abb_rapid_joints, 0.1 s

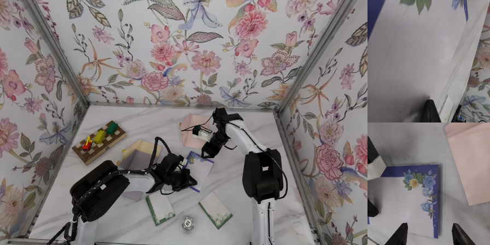R joints 14 129 108 -67 -22 -45, 417 -130 63, -5 38 -92, 86 -46 -23, 55. L joints -43 119 57 19 31 -65, 291 -79 11, 12 -80 -59, 8 -59 81, 0. Camera -41 -37 861, 62 2 -78, 5 -100 1
T_ROB_R: MoveAbsJ [14.2,128.8,108.4,-66.7,-22.1,-44.9], vmax, fine, tool0;
T_ROB_R: g_MoveTo 55.3;
T_ROB_L: MoveAbsJ [-42.7,118.8,56.9,18.8,31.2,-64.6], vmax, fine, tool0;
T_ROB_L: g_MoveTo 0.0;

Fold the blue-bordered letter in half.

T_ROB_R: MoveAbsJ [13.1,134.4,110.5,-68.2,-24.0,-47.2], vmax, fine, tool0;
T_ROB_R: g_MoveTo 54.5;
T_ROB_L: MoveAbsJ [-42.8,119.3,56.4,17.7,30.3,-64.5], vmax, fine, tool0;
